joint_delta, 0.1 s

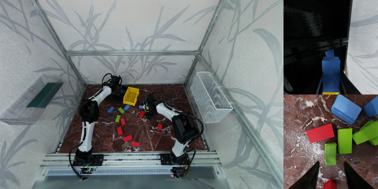R joints 26 99 65 -41 -3 -19, 321 -144 54, 20 16 -97, 70 -71 3, 54. L joints -17 135 120 -38 -8 -90, 580 147 96, 58 -5 -81, 78 -23 58, 31. Camera -119 -69 881, 63 -1 -77, -1 -100 0

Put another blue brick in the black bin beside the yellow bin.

R502542496502506501499 L501550498505505500478
